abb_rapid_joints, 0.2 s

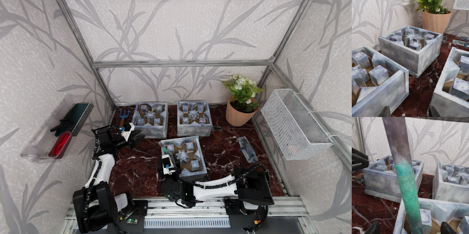R joints 86 104 57 35 73 7, 191 95 210, 97 22 -6, 22 -97 8, 60. L joints 18 71 40 0 66 29, 326 246 217, 60 -77 -21, -79 -61 1, 39. Camera -109 45 896, 63 1 -78, -1 -100 -1
T_ROB_R: MoveAbsJ [85.5,103.7,56.6,34.5,72.6,6.9], vmax, fine, tool0;
T_ROB_R: g_MoveTo 59.9;
T_ROB_L: MoveAbsJ [17.9,71.2,39.7,-0.4,66.3,29.0], vmax, fine, tool0;
T_ROB_L: g_MoveTo 39.1;

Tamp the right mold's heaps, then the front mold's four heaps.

T_ROB_R: MoveAbsJ [91.5,93.1,54.2,15.5,71.7,19.2], vmax, fine, tool0;
T_ROB_R: g_MoveTo 63.8;
